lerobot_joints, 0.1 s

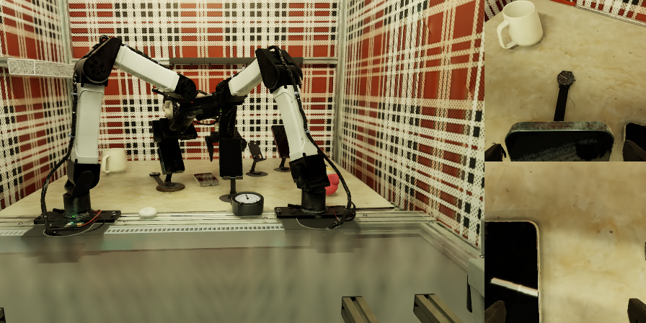R joints 34 113 90 -47 5 17, 385 -67 84, 31 10 -95, 27 -96 -1, 89. L joints -55 99 75 -59 -58 -82, 307 114 165, 72 44 -53, 51 -86 -1, 89. Camera -896 -86 338, 98 -4 -21, -4 -100 -1
{"right_j1.pos": 33.5, "right_j2.pos": 113.3, "right_j3.pos": 89.5, "right_j4.pos": -47.1, "right_j5.pos": 5.3, "right_j6.pos": 16.8, "right_grip.pos": 99, "left_j1.pos": -55.4, "left_j2.pos": 99.4, "left_j3.pos": 75.1, "left_j4.pos": -59.0, "left_j5.pos": -57.6, "left_j6.pos": -81.9, "left_grip.pos": 99}

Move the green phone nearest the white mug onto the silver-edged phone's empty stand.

{"right_j1.pos": 33.5, "right_j2.pos": 113.3, "right_j3.pos": 89.5, "right_j4.pos": -47.1, "right_j5.pos": 5.3, "right_j6.pos": 16.8, "right_grip.pos": 100, "left_j1.pos": -53.2, "left_j2.pos": 98.6, "left_j3.pos": 71.5, "left_j4.pos": -52.4, "left_j5.pos": -57.2, "left_j6.pos": -76.8, "left_grip.pos": 100}
